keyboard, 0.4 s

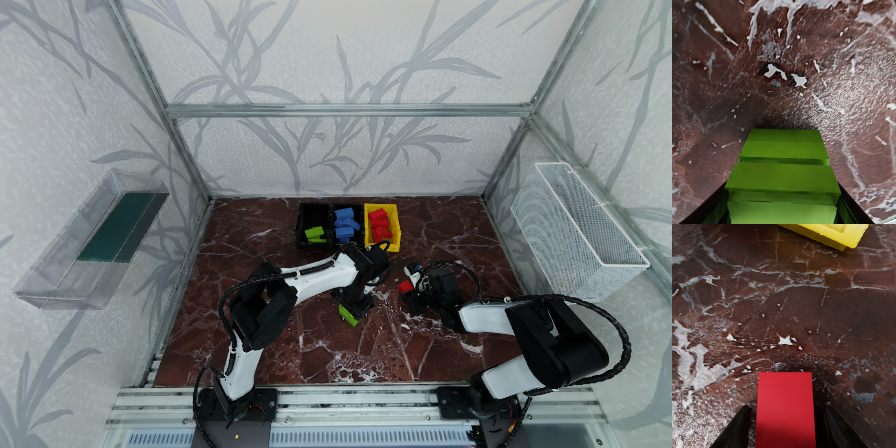R 236 863 429, -33 73 60, 88 1 48, 49. L 43 821 358, -1 100 -1, 70 0 -71, 63. Camera 884, 0 77 64, 100 0 0

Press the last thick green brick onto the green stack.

R> f1 x1 L> r2 w1 x41
